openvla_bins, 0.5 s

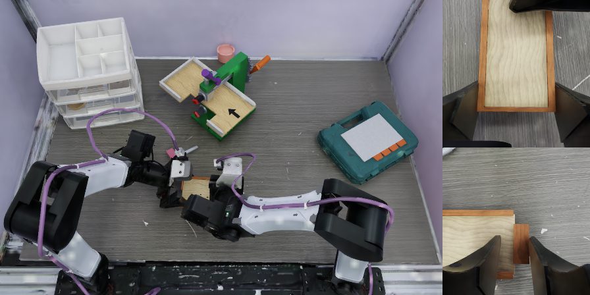R 16 114 983, 7 -50 86, 100 6 -4, 32. L -87 116 1005, 86 29 41, -6 88 -48, 76. Camera 980, 0 -49 -87

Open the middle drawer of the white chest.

127 118 110 129 127 128 91 129 129 129 128 129 127 253
